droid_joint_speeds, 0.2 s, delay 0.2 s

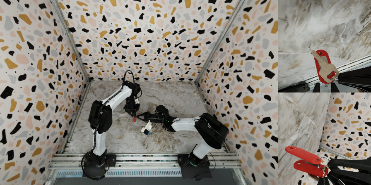R joints 44 95 38 39 -29 -115, 251 59 137, 24 93 -29, -19 34 92, 2. L joints -32 113 101 -89 17 -13, 256 91 146, -30 -17 -94, -25 -94 25, 15. Camera -144 77 874, 64 -3 -76, -1 -100 3

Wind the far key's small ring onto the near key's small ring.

[0.00, 0.00, 0.00, 0.00, 0.00, 0.00, 1.00, -0.01, -0.01, -0.03, 0.02, 0.00, -0.01, 0.85]
